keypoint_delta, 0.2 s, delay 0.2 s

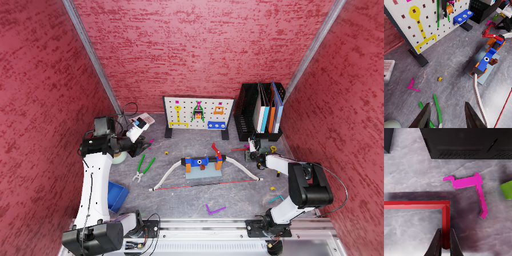R 360 851 493, -2 82 57, 100 0 3, 9. L -194 584 399, 54 64 55, 71 1 -71, 44. Camera 879, 1 77 63, 100 -2 0

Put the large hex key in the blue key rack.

R484447515480487510459484521 L500500500497500503504500497
